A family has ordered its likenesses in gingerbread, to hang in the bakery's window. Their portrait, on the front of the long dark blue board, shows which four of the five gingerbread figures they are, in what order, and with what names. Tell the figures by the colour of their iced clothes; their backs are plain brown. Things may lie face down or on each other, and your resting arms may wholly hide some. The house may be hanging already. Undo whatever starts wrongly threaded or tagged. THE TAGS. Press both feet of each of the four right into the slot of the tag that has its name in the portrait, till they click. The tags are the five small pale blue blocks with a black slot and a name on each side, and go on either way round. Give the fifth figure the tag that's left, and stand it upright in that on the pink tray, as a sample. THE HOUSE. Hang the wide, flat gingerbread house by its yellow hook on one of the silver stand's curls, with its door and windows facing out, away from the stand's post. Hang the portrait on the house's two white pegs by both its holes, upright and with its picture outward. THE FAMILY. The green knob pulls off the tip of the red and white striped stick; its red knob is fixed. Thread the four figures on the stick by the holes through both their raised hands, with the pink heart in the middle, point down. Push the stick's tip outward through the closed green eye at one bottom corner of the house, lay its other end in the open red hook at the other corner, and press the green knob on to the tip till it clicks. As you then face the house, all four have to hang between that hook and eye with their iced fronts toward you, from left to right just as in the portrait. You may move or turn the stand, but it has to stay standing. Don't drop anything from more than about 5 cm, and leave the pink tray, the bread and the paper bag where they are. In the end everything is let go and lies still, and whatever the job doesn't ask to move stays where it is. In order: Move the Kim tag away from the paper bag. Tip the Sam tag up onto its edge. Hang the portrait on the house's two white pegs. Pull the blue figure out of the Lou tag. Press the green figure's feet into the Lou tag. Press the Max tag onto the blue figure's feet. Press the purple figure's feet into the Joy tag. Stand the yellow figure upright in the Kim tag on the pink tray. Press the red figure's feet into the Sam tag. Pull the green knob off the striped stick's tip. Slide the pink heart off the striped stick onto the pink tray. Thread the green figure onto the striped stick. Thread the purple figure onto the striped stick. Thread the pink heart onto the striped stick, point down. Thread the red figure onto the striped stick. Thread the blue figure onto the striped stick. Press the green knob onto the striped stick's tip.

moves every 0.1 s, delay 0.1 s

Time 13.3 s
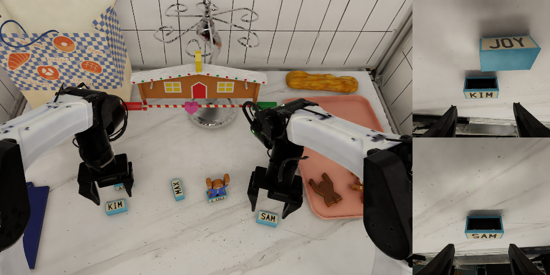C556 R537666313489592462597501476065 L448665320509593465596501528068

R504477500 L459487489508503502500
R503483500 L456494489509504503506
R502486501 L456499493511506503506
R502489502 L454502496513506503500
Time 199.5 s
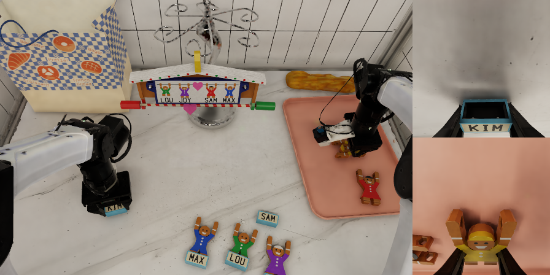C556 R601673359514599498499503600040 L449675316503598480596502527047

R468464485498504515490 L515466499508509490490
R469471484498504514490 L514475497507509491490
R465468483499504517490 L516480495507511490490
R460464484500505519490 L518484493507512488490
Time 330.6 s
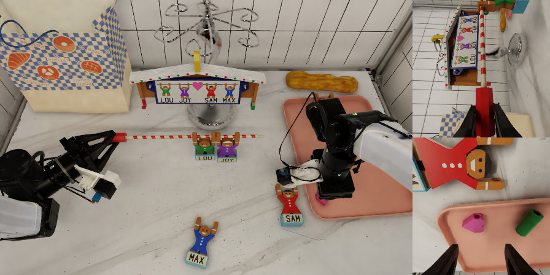C556 R573664326516599504495496600056 L452640344572500569505600495020

R501502489495499502500
R500502492496499502500
R499501494
R498501496
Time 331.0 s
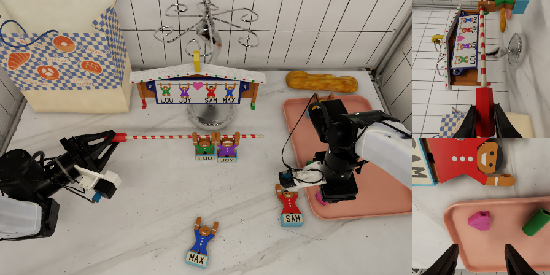C556 R574664324516599501495500600056 L452640344572500569505600495020

R498501498
R498501499
hold
hold
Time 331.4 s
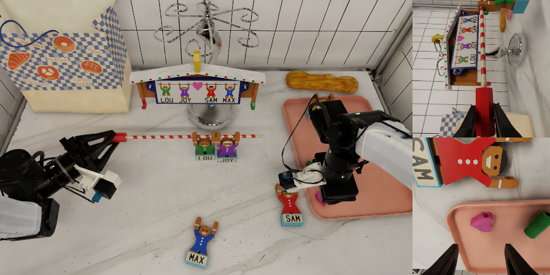C556 R573664323515599499494501600056 L452640344572500569505600495020

hold
hold
R501510499
R502517499501500499500
R502521501
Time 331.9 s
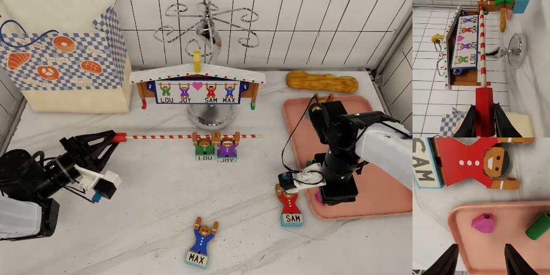C556 R573666322514599498494503600056 L452640344572500569505600495020

R501515505
R501512509503500499500
R502511508504500499500
R502512507
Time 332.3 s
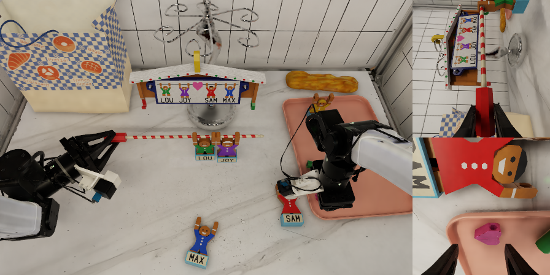C556 R573670321514599498494503600056 L452640344572500569505600495020

R503512505
R502510507
R503510506
R503510506
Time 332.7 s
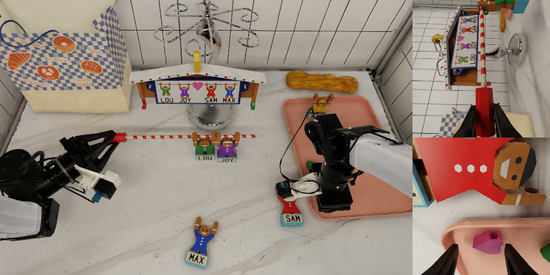C556 R574674321514599499495502600056 L452640344572500569505600495020

R503508505
R502505505
R501502505
R502502505
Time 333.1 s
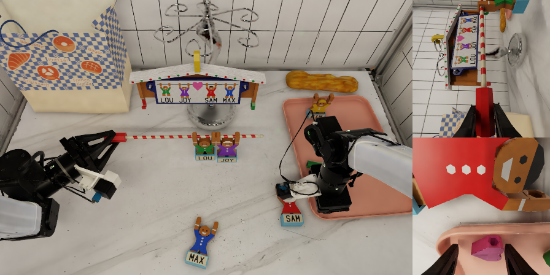C556 R574675322514599499495501600056 L452640344572500569505600495020

R502501504
R502501503
R502501502
hold
